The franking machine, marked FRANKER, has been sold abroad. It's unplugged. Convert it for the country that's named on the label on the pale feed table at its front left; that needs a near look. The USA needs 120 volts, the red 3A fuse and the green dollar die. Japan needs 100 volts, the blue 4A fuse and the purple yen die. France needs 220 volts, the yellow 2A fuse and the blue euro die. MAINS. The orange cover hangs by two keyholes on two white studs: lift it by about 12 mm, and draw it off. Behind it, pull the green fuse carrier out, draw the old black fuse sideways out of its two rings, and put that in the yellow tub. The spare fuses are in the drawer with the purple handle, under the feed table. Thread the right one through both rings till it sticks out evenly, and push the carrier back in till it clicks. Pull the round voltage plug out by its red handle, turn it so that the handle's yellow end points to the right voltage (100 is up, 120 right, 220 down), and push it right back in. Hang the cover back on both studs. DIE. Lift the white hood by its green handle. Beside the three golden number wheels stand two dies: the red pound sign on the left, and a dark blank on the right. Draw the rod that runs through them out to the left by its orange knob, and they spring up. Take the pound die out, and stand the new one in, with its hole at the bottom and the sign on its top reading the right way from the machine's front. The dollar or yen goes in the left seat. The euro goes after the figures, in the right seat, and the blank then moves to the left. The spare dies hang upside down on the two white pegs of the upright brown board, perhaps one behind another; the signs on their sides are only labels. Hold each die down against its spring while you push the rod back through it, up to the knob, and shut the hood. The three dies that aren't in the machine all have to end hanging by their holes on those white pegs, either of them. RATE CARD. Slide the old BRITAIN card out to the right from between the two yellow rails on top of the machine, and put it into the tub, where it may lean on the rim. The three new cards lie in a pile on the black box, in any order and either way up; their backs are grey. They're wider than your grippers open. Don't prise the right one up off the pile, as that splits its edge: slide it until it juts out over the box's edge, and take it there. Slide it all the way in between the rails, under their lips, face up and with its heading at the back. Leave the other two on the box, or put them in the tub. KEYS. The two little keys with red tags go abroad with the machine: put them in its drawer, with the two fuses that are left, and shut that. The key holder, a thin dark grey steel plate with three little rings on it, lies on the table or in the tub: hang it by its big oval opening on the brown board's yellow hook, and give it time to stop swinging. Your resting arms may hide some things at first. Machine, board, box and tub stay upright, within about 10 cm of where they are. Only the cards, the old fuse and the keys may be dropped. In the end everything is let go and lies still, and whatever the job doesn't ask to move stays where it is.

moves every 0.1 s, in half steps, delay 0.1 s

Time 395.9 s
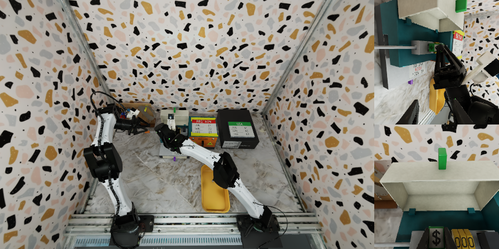C551 R479687396499543590600504499018 L448670380583551524551414509041

R501504498
hold
R504504498
R504504498
R504504498
R507506498
R507506498
R507506498
R506500500
R506496500
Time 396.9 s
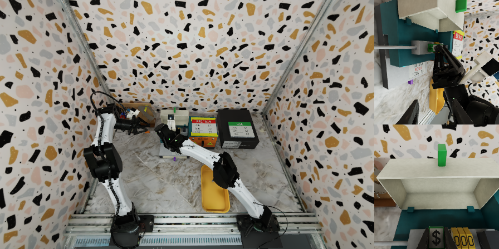C551 R480688396499544590600503499018 L448670380583551524551414509041

R506496500
R506496500
R504492501
R503484500
